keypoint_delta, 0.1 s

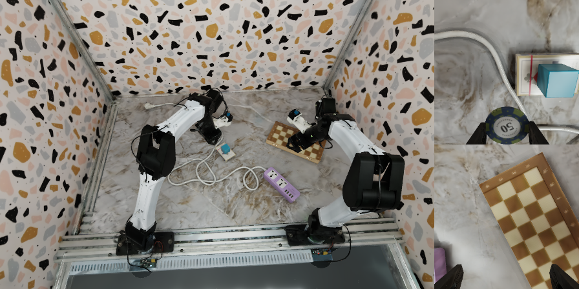R 311 769 514, -25 90 35, 82 1 57, 88. L -40 805 549, 12 99 5, 58 -3 -82, 40. Camera 879, -2 84 54, 100 2 0

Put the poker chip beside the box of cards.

R500500500504500502496500497 L534472482497501518509498501
